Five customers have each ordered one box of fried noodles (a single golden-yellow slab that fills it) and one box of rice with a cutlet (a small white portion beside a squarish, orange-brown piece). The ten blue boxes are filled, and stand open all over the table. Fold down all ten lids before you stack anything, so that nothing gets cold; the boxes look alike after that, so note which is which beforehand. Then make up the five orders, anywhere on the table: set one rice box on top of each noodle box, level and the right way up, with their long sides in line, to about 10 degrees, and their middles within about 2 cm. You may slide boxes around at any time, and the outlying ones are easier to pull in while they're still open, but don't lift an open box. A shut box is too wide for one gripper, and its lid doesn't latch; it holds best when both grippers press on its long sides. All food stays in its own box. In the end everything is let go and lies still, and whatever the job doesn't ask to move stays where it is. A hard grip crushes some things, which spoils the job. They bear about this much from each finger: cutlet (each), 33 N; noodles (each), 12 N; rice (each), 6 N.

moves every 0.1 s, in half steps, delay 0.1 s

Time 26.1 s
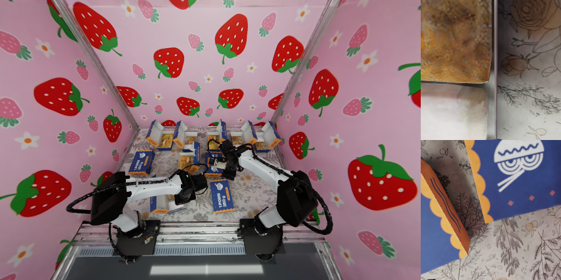C550 R519674337492599514525488596074 L456690304483598502594516531002

L385496553501486503499
L389496556502492504499
L391496555502494504499
L404496544503496507499
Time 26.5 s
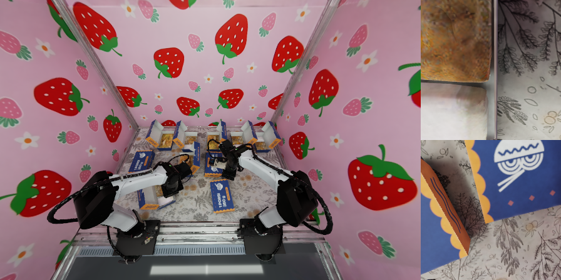C550 R519674337492599514525488596074 L439690313484599498588515545002

L416496536503498507499
L438496521503500507499
L452496511503500507499
L468496501503502507499
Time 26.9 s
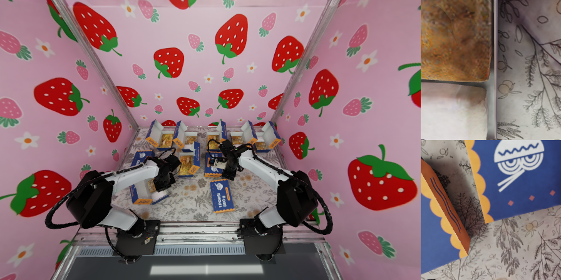C550 R519674337492599514525488596074 L429690319485599497585515551002

L476496496504504508499
L480496494504504508499
L482496495504504508499
L482496495503502507499
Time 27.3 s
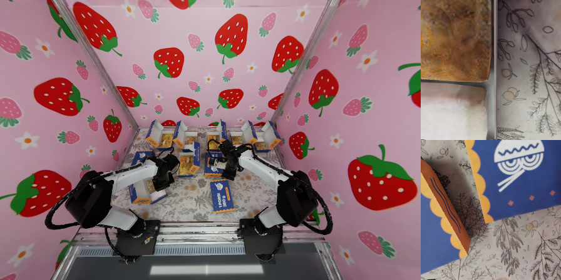C550 R519674337492599514525488596074 L428690320485599497585515551002

L481496497503502507499
L482496498503502507499
L484496499503502507499
L489496502504500505499
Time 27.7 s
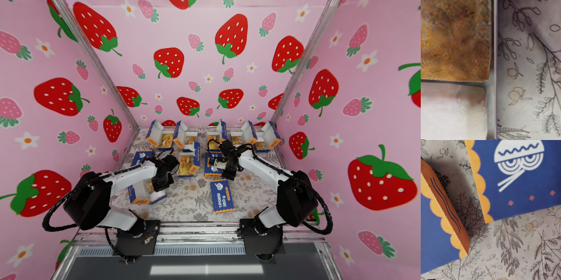C550 R519674337492599514525488596074 L427690319483599497585516550002

L493496500
L496498499
hold
hold
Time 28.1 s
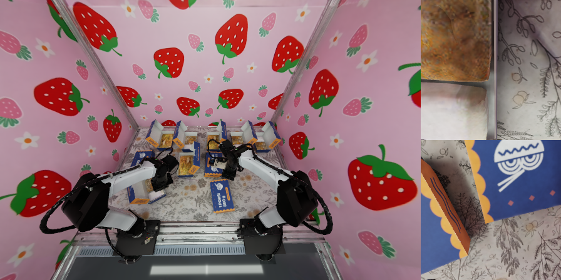C550 R519674337492599514525488596074 L426689319482598499585516550002

hold
L498500496497500501540
L497500493497500501540
L499492490493500500540
